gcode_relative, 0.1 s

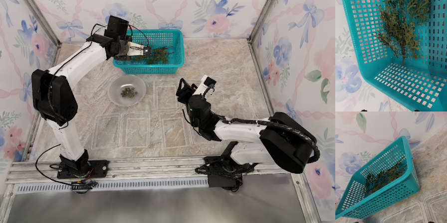R 300 -142 178, 99 10 -14, -1 -78 -63, 60. L 496 117 194, 69 -10 -72, -70 14 -70, 42. Camera -169 -39 838, 46 -2 -89, -4 -100 0

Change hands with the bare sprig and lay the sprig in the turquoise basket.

T1 G91 G1 X0.0 Y0.0 Z0.0 A0.0 B0.0 C0.0 S59.6
T2 G91 G1 X-2.8 Y1.2 Z0.6 A-0.1 B0.1 C-0.3 S41.8
